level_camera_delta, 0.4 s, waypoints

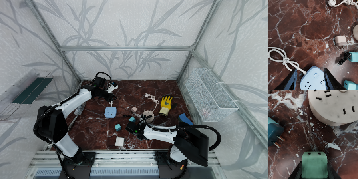R 59 774 229, 9 91 41, 98 -1 -19, 40. L -171 644 452, 45 82 34, 69 -8 -72, 49. Camera 797, 0 77 64, 100 0 0

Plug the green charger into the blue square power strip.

R494454506509493498460 L524494475487515497501
